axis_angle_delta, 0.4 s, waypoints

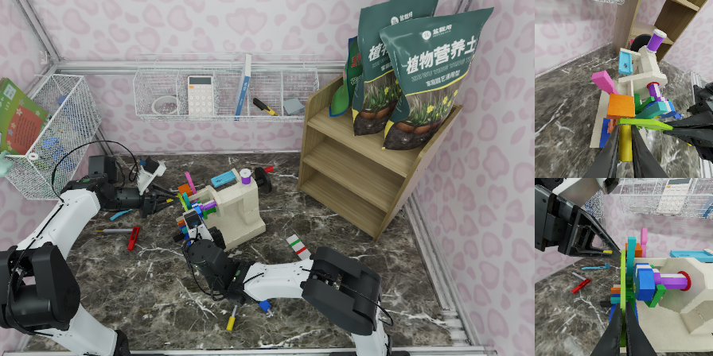R 301 142 173, 85 48 -21, 49 -87 0, 6. L 376 204 204, 32 -82 -47, -83 -48 27, 13. Camera -122 -55 879, 64 0 -77, -1 -100 -1

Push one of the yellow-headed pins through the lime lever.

right position: 0.1 -0.1 0.0; rotation: -0.12 -0.23 -0.97 0.6; gripper: 0.0
left position: 0.3 -0.3 -0.1; rotation: 0.38 -0.86 -0.35 0.8; gripper: 0.0
